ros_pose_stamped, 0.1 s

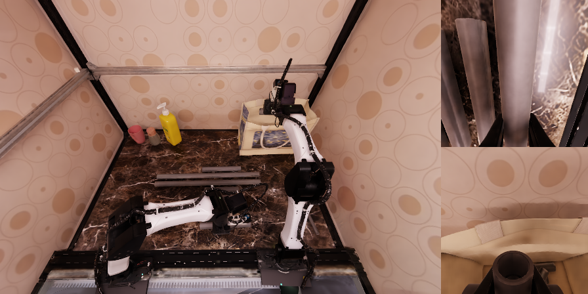R 597 -337 315, 87 -7 -50, -7 -100 1, 33. L 133 -74 50, 1 -9 -100, -100 3 -2, 26. Camera -55 -51 795, 64 -4 -77, -6 -100 1
right_pose: {position: {x: 0.5973, y: -0.3375, z: 0.3151}, orientation: {x: 0.865, y: -0.030, z: 0.501, w: 0.021}}
right_gripper: {position: 0.0330}
left_pose: {position: {x: 0.1329, y: -0.0741, z: 0.0500}, orientation: {x: 0.697, y: -0.716, z: 0.037, w: 0.026}}
left_gripper: {position: 0.0261}

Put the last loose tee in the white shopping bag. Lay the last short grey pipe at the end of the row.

right_pose: {position: {x: 0.5973, y: -0.3376, z: 0.3151}, orientation: {x: 0.865, y: -0.030, z: 0.501, w: 0.021}}
right_gripper: {position: 0.0000}
left_gripper: {position: 0.0000}
